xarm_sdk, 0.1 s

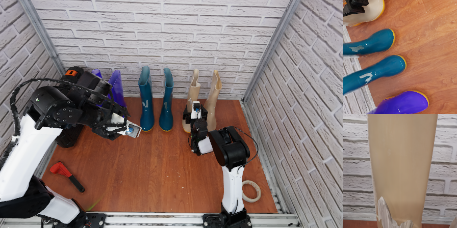R 528 -191 161, 100 1 8, 1 -100 7, 79. L 240 103 385, 40 -40 -82, -77 34 -54, 60. Camera -111 -42 868, 64 -3 -77, 0 -100 4
right.set_servo_cartesian([528.1, -190.8, 160.7, 41.9, -83.8, 138.6])
right.set_gripper_position(719)
left.set_servo_cartesian([240.4, 103.1, 384.9, -146.4, -10.0, -120.5])
left.set_gripper_position(540)

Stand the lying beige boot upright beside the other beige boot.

right.set_servo_cartesian([496.2, -190.9, 173.4, 44.5, -84.1, 135.4])
right.set_gripper_position(727)
left.set_gripper_position(546)
